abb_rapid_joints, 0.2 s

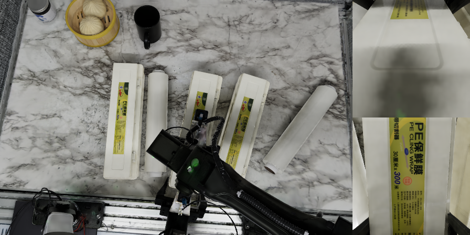R joints 60 98 69 -53 17 67, 210 -43 83, 33 -6 -94, -15 -99 1, 83. L joints -97 115 57 -32 -60 -89, 102 -24 26, 86 -11 -51, -14 -99 -2, 93. Camera 143 -1 780, 21 2 -98, 7 -100 0
T_ROB_R: MoveAbsJ [60.5,98.4,69.0,-53.2,17.5,67.1], vmax, fine, tool0;
T_ROB_R: g_MoveTo 82.6;
T_ROB_L: MoveAbsJ [-97.3,114.5,57.2,-31.5,-59.9,-88.7], vmax, fine, tool0;
T_ROB_L: g_MoveTo 93.0;

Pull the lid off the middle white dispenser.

T_ROB_R: MoveAbsJ [60.5,99.0,69.0,-53.3,17.2,67.2], vmax, fine, tool0;
T_ROB_R: g_MoveTo 69.2;
T_ROB_L: MoveAbsJ [-97.5,115.6,57.8,-30.7,-59.8,-88.6], vmax, fine, tool0;
